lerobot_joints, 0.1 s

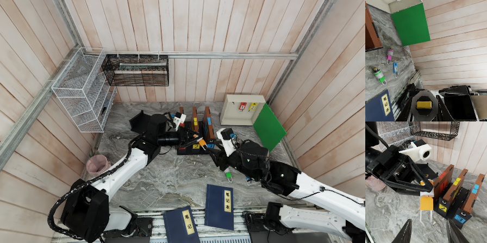R joints 58 56 52 -17 16 10, 224 -47 302, 71 60 -37, 62 -78 -8, 46. L joints -28 79 55 5 50 -62, 280 6 285, 16 -96 -21, -19 -24 95, 27. Camera -106 90 878, 62 -3 -78, -4 -100 1
{"right_j1.pos": 57.7, "right_j2.pos": 56.1, "right_j3.pos": 51.8, "right_j4.pos": -17.4, "right_j5.pos": 16.2, "right_j6.pos": 10.3, "right_grip.pos": 49, "left_j1.pos": -28.2, "left_j2.pos": 78.8, "left_j3.pos": 54.7, "left_j4.pos": 5.1, "left_j5.pos": 50.2, "left_j6.pos": -61.6, "left_grip.pos": 29}

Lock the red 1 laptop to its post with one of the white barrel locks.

{"right_j1.pos": 57.7, "right_j2.pos": 56.1, "right_j3.pos": 51.8, "right_j4.pos": -17.4, "right_j5.pos": 16.2, "right_j6.pos": 10.3, "right_grip.pos": 49, "left_j1.pos": -28.2, "left_j2.pos": 78.8, "left_j3.pos": 54.7, "left_j4.pos": 5.1, "left_j5.pos": 50.4, "left_j6.pos": -61.6, "left_grip.pos": 0}
